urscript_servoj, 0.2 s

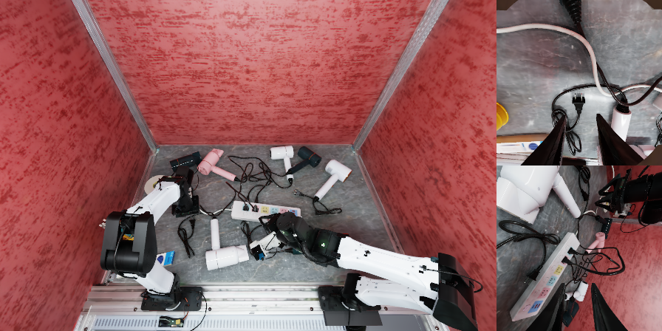R joints 61 68 42 -11 13 -82, 208 -13 177, 58 56 -59, 40 44 81, 36. L joints -4 94 62 -52 -1 -15, 296 284 72, 8 1 -100, 19 -98 0, 44. Camera -90 44 877, 62 0 -78, 0 -100 0
servoj([1.0582, 1.1803, 0.7269, -0.1918, 0.2231, -1.4237]) # right
rq_move(159) # right
servoj([-0.0707, 1.6443, 1.0751, -0.9160, -0.0094, -0.2681]) # left
rq_move(136) # left

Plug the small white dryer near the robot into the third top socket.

servoj([-0.0699, 1.6727, 1.1010, -0.9583, -0.0014, -0.2835]) # left
rq_move(133) # left
